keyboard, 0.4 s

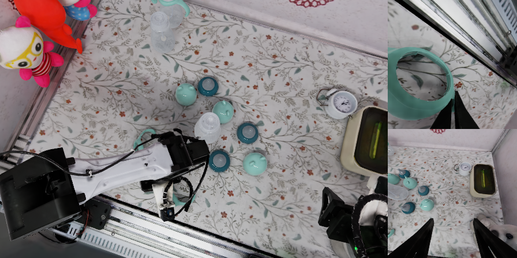R 319 531 -21, 15 72 67, 97 0 -22, 71. L -105 731 12, -27 93 -25, -92 -32 -20, 7. Camera 762, 1 97 23, 100 -1 0

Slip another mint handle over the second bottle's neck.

L> d3 r34 w5 i2 q3 l3 x7
